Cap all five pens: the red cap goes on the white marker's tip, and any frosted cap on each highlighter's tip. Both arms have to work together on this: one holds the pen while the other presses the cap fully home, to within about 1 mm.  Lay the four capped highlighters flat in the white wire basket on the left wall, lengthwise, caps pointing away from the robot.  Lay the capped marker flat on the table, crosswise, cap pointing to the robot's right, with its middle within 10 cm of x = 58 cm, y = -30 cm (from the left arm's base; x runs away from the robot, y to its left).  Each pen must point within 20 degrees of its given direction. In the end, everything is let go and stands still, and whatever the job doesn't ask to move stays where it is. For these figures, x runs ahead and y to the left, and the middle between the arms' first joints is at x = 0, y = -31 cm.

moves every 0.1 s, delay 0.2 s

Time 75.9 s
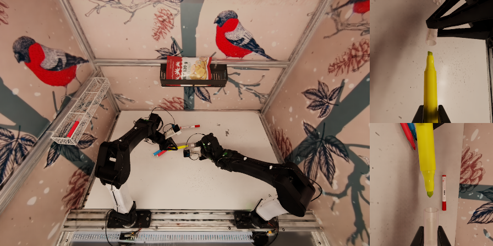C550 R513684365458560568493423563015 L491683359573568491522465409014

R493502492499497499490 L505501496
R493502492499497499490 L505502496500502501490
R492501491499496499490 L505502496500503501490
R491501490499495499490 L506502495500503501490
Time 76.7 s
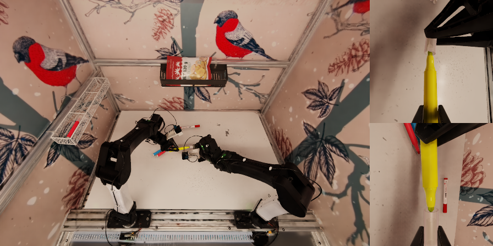C550 R511684362457560567491423563015 L493683358572568489520464409014

R467488481500486508490 L520491500504505493490
R467487483500486509490 L519490502504504492490
R463485481500484510490 L521488502505504491490
R468486484500486509490 L517490504505504491490
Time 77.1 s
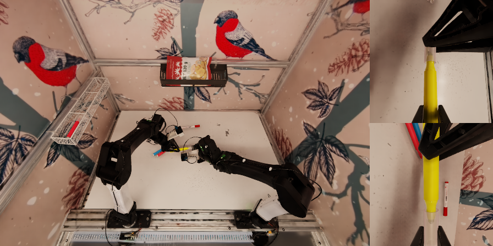C550 R508684360455560566489423563015 L494683357572568488517465408014

R465484482500485510490 L519488504505504491490
R463483481500483511490 L520487504506504490490
R461482479500482512490 L522486504506505489490
R459481478500482513490 L522485505507505489490
R457480477500481513490 L523484505507505488490
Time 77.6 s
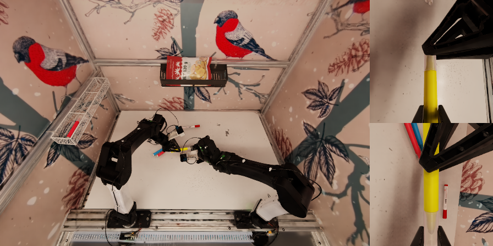C550 R508683360454560565489423563015 L495683357573568488517465408014

R455478476500480514490 L524483505508506487490
R454478476500480514490 L524483505508506487490
R455478476500480514490 L524483505508506487490
R455478476500480514490 L524483505508506487490
R455478476500480514490 L524483505508506487490
R455478476500480514490 L524483505508506487490
R455478476500480514490 L524483505508506487490
R455478476500480514490 L524483505508506487490
R455478476500480514490 L524483505508506487490
R455478476500480514490 L524483505508506487490
R466485483500485510490 L518489504506504491490
R478491489500490506490 L511494503504503494490
R490497495499495503490 L504499502502501498490
R502503501499500499490 L498503500500500501490
R502503500499499499514 L497503500
R502503500499499499513 L497503500
R503503500499499499511 L496503500
R504503500 L495503499
R513500499 L486501497
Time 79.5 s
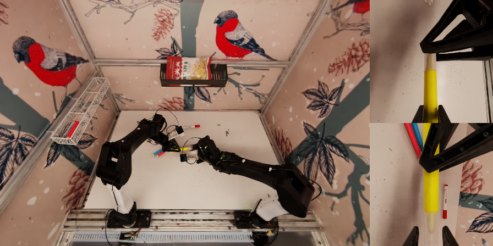C550 R508683360454560565489423563027 L495683357573568488517465408014

R521497497 L477498495
R534499495497499498500 L465490495502496503490
R543507492494499496500 L459484493503491505490
R543515490492499494500 L460484491503490506490
